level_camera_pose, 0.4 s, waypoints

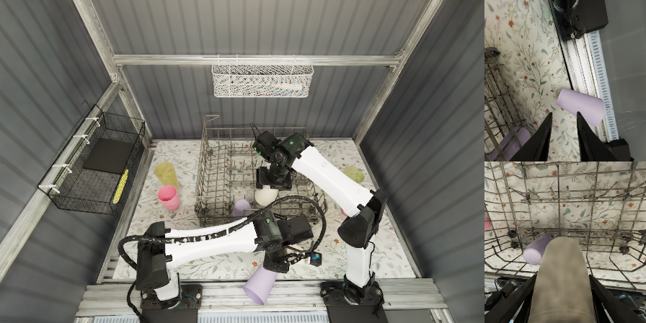R 94 660 418, -13 99 11, 99 13 1, 69. L 122 713 188, 29 96 -5, -26 3 -97, 34. Camera 884, 0 77 63, 100 0 0
R524665354487599511599513501069 L530678297529596495474503403034

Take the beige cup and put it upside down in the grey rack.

R528666351495600506600505500029 L530681298525597497477503403034
